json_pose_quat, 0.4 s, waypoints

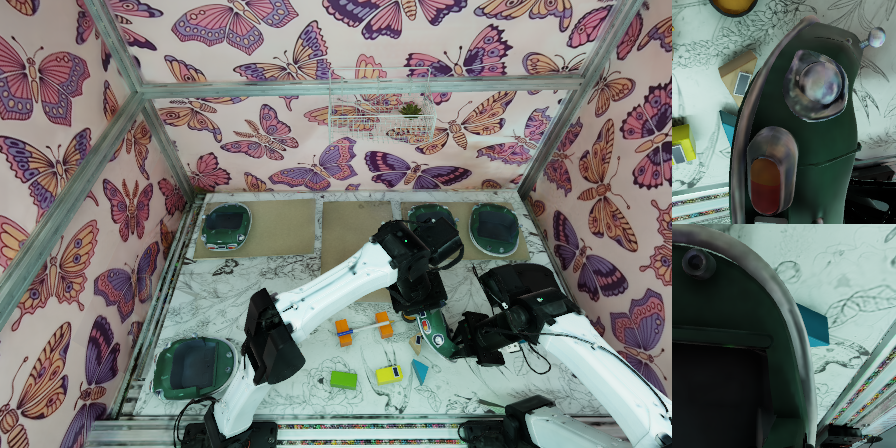R 147 -180 128, 1 48 -88, -100 -7 -5, 19. L 207 -113 202, -4 -34 -94, 11 -94 34, 24. Camera -116 61 883, 63 1 -77, -1 -100 -2
{"right": {"position": [0.147, -0.180, 0.128], "rotation": [0.186, -0.713, 0.655, 0.167], "gripper": 0.019}, "left": {"position": [0.207, -0.113, 0.202], "rotation": [0.173, 0.983, 0.049, -0.031], "gripper": 0.024}}

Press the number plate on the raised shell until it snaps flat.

{"right": {"position": [0.141, -0.186, 0.123], "rotation": [0.158, -0.709, 0.667, 0.166], "gripper": 0.000}, "left": {"position": [0.202, -0.097, 0.227], "rotation": [0.183, 0.981, 0.053, -0.031]}}
